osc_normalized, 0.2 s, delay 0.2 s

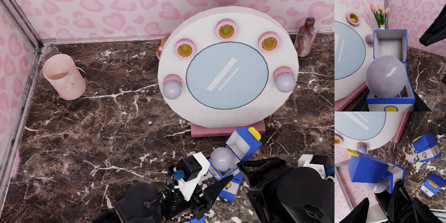R 199 -49 227, 55 57 -61, -56 -29 -78, 65. L 234 5 180, 61 -78 -13, -78 -62 3, 46. Camera 4 1 856, 47 15 -87, 7 -99 -13

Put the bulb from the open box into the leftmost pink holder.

[-0.001, -0.001, 0.002, -0.010, -0.007, 0.005, -0.44, -0.001, 0.002, 0.001, 0.362, -0.438, -0.072, 0.04]
